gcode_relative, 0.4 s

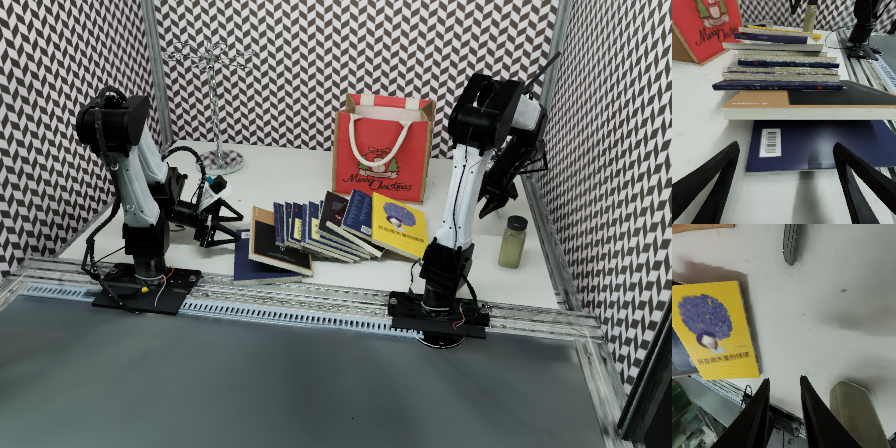R 267 -383 92, 2 40 -92, 6 -92 -39, 29. L 165 166 48, 21 -92 -34, -97 -23 2, 93. Camera -891 -226 733, 84 13 -52, 15 -99 1

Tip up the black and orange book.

T1 G91 G1 X3.7 Y26.8 Z-28.2 A8.4 B-0.5 C2.4 S0.0
T2 G91 G1 X0.0 Y0.0 Z0.0 A0.0 B0.0 C0.0 S93.4
